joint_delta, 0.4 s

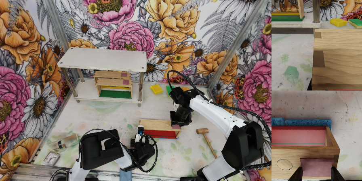R joints 21 92 77 -75 0 23, 262 -208 128, 0 -1 -100, -4 -100 1, 43. L joints -72 117 40 50 -67 -25, 263 -4 53, 98 -4 -19, -5 -100 -1, 7. Camera -113 50 790, 69 -3 -72, -1 -100 4

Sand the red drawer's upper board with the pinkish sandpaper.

R528526499532445535489 L502512490435514524493
